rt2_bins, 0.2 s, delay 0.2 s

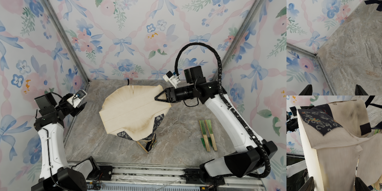R 281 -52 353, 9 88 -46, 51 -44 -74, 54. L 313 380 290, 86 -17 -49, -46 -68 -57, 59. Camera -94 2 850, 62 4 -78, 3 -100 -3

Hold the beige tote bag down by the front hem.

0 128 128 128 128 128 127 213 128 128 128 128 128 129 90
